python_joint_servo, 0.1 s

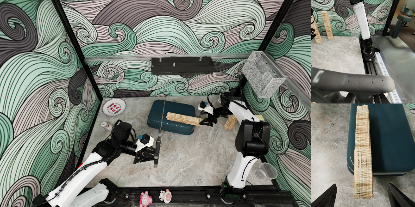R joints -8 112 92 -63 -45 -79, 404 -232 146, 18 69 -71, 97 -26 -1, 81. L joints -31 53 46 -32 62 29, 116 55 263, -17 -94 -29, -98 14 12, 27. Camera -141 35 897, 67 3 -74, 1 -100 -3
right.servo_j([-0.131, 1.963, 1.604, -1.097, -0.783, -1.381])
right.gripper.move(0.081)
left.servo_j([-0.545, 0.926, 0.804, -0.566, 1.082, 0.504])
left.gripper.move(0.027)

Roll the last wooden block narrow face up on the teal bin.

right.servo_j([-0.103, 1.974, 1.548, -0.998, -0.777, -1.346])
left.gripper.move(0.000)
